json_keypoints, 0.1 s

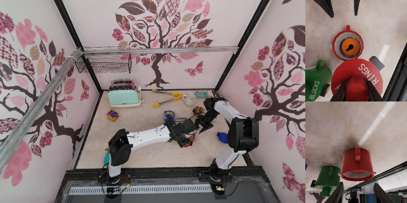R 253 -242 110, -23 38 -90, -89 -46 3, 48. L 169 -125 145, 19 -42 -89, -91 -40 0, 28. Camera -139 68 879, 65 0 -76, -2 -100 -1
{"right": {"points": [280.7, -288.1, 218.0, 283.3, -226.8, 109.5, 223.4, -258.1, 111.5]}, "left": {"points": [146.1, -74.3, 251.2, 147.0, -134.6, 144.7, 190.9, -115.2, 144.9]}}

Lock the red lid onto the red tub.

{"right": {"points": [281.0, -304.7, 198.1, 283.5, -235.1, 94.6, 223.1, -266.2, 94.5]}, "left": {"points": [181.2, -100.7, 256.9, 188.0, -155.5, 149.8, 207.6, -149.5, 150.0]}}
